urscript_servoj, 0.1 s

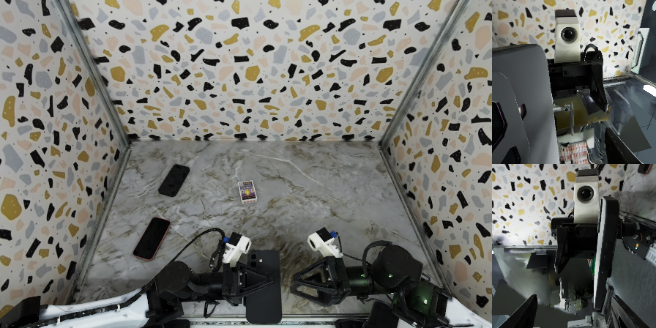R joints 57 26 29 -6 -36 88, 43 -55 301, -4 100 -5, 2 -5 -100, 72. L joints -68 45 15 41 22 -92, 48 5 286, -1 -98 18, -5 18 98, 58. Camera -138 62 889, 65 -1 -76, 0 -100 1
servoj([1.0005, 0.4611, 0.5075, -0.1027, -0.6218, 1.5382]) # right
rq_move(58) # right
servoj([-1.1823, 0.7793, 0.2590, 0.7174, 0.3863, -1.6100]) # left
rq_move(97) # left

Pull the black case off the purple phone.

servoj([0.9990, 0.4663, 0.4988, -0.1622, -0.6241, 1.5403]) # right
rq_move(61) # right
servoj([-1.1823, 0.7779, 0.2578, 0.7052, 0.3810, -1.6112]) # left
